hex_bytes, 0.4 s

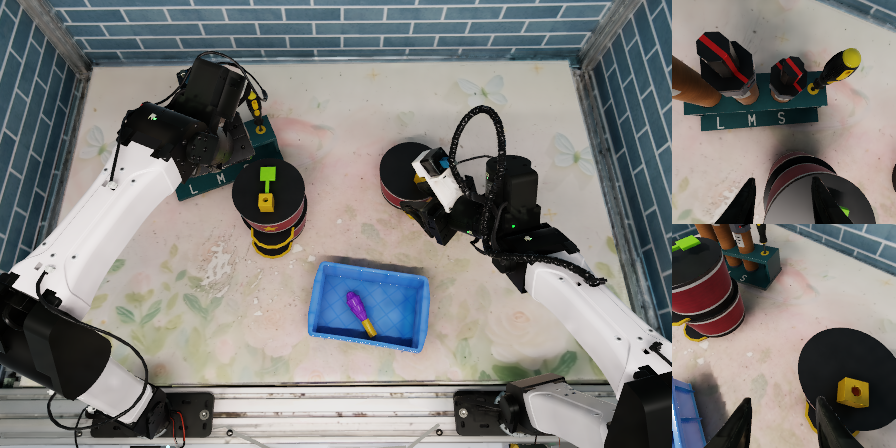R 127 703 330, -65 54 54, 66 5 75, 45. L -188 654 399, -6 87 50, 94 -12 32, 42. Camera 845, -1 93 37, 100 1 0

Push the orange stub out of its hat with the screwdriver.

6F39357B568B80D8B98669479549187B583F9BE925
